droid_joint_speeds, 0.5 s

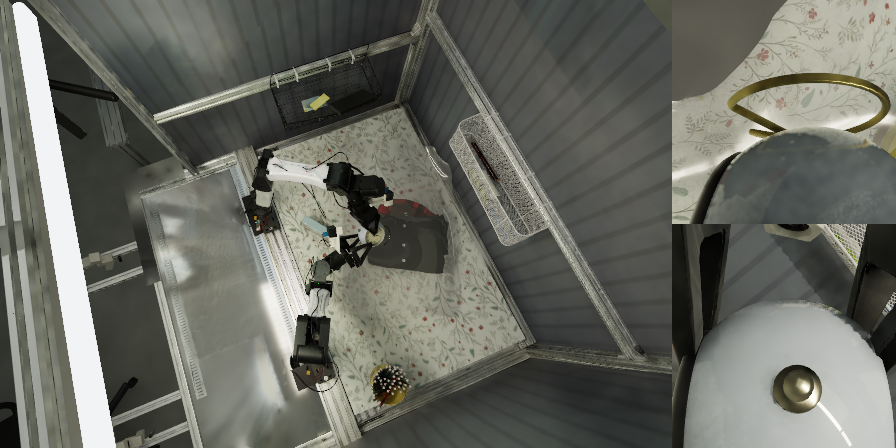R joints 62 92 34 67 50 -59, 293 -20 232, 97 20 9, 6 -63 78, 89. L joints -33 102 105 -61 25 -50, 331 12 252, 17 -61 -77, 12 -77 63, 53. Camera 103 -252 1375, 11 27 -96, 93 -37 0

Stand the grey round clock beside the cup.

[-0.04, 0.03, 0.03, 0.00, -0.02, 0.01, 0.06, 0.00, 0.00, 0.00, 0.00, 0.00, 0.00, 0.85]
